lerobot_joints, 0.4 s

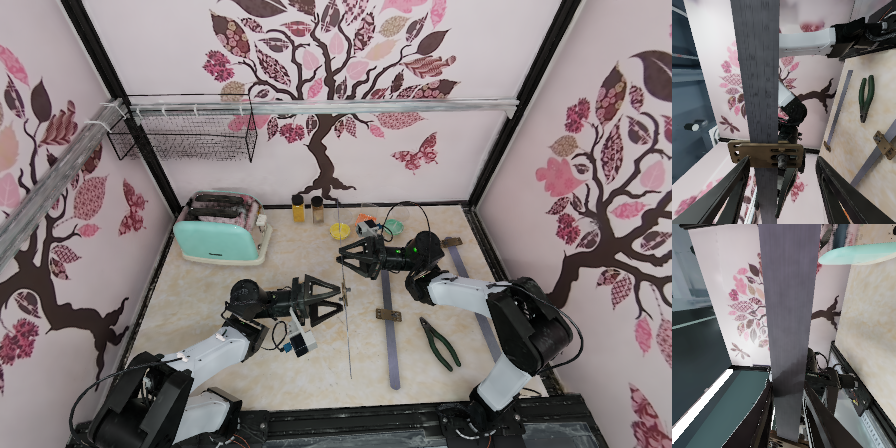R joints 29 97 50 61 -61 104, 296 21 283, 0 99 12, -2 12 -99, 27. L joints -26 70 23 62 64 73, 190 44 265, 0 -99 11, -6 -11 -99, 65. Camera -147 64 889, 67 -3 -74, -3 -100 2
{"right_j1.pos": 28.8, "right_j2.pos": 97.0, "right_j3.pos": 50.4, "right_j4.pos": 60.7, "right_j5.pos": -60.5, "right_j6.pos": 103.7, "right_grip.pos": 30, "left_j1.pos": -25.9, "left_j2.pos": 70.3, "left_j3.pos": 23.1, "left_j4.pos": 62.4, "left_j5.pos": 63.6, "left_j6.pos": 72.8, "left_grip.pos": 72}

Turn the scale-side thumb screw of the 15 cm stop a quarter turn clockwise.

{"right_j1.pos": 28.8, "right_j2.pos": 97.0, "right_j3.pos": 50.4, "right_j4.pos": 60.7, "right_j5.pos": -60.5, "right_j6.pos": 103.7, "right_grip.pos": 0, "left_j1.pos": -25.5, "left_j2.pos": 71.4, "left_j3.pos": 22.5, "left_j4.pos": 67.0, "left_j5.pos": 63.4, "left_j6.pos": 19.1, "left_grip.pos": 73}
